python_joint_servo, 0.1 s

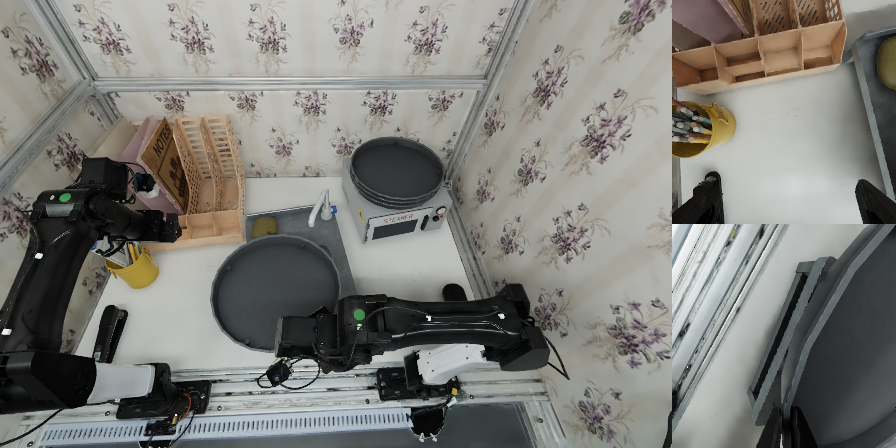R joints 86 72 70 -71 19 -39, 63 -54 198, 35 26 -90, 75 49 44, 5. L joints 1 78 88 -73 3 4, 303 299 263, 46 -3 -89, -6 -100 1, 87. Camera -151 -71 844, 62 -6 -78, -7 -100 2
right.servo_j([1.501, 1.259, 1.221, -1.241, 0.331, -0.681])
right.gripper.move(0.005)
left.servo_j([0.011, 1.369, 1.529, -1.266, 0.053, 0.063])
left.gripper.move(0.087)

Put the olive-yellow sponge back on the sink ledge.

right.servo_j([1.508, 1.264, 1.457, -1.490, 0.389, -0.688])
right.gripper.move(0.000)
